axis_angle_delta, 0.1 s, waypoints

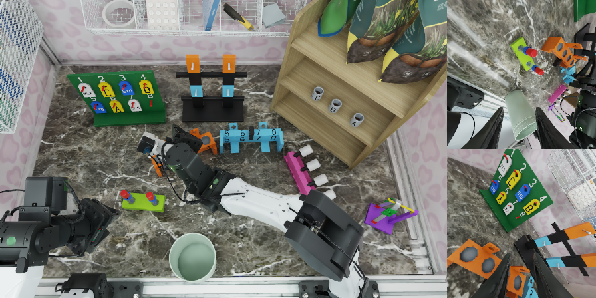R 386 128 162, 83 43 -36, 55 -52 66, 37. L 153 250 185, 27 -32 -91, 75 -52 41, 46. Camera 21 -1 896, 40 -1 -91, 0 -100 1

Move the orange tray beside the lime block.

right position: -3.2 -2.5 -3.1; rotation: 0.76 0.47 -0.45 27.2; gripper: 3.5
left position: -0.1 -0.1 0.1; rotation: -0.43 -0.37 -0.83 0.9
